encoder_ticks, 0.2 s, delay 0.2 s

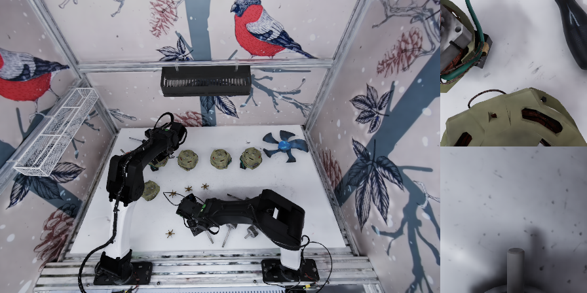R joints 67 106 62 -31 11 33, 177 26 23, 26 16 -95, 52 -85 0, 64. L joints -18 132 113 -61 -40 -67, 489 249 98, 32 58 -75, 81 -58 -11, 91. Camera -121 -56 880, 64 0 -77, -2 -100 -1
2806,3250,2759,1690,2173,2427,64,1842,3553,3336,1349,1595,1287,91

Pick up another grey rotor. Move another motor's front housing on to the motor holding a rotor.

2806,3250,2759,1690,2173,2427,0,1842,3552,3336,1349,1595,1287,69
